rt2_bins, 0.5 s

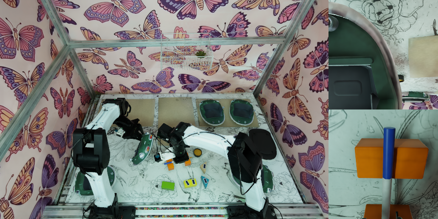R 233 4 67, -1 -2 -100, 97 26 -1, 25. L 321 184 130, -16 -58 -80, 97 -24 -2, 21. Camera -116 61 883, 63 1 -77, -1 -100 -2

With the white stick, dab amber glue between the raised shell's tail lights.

0 128 128 115 128 128 128 190 128 128 128 128 128 128 255
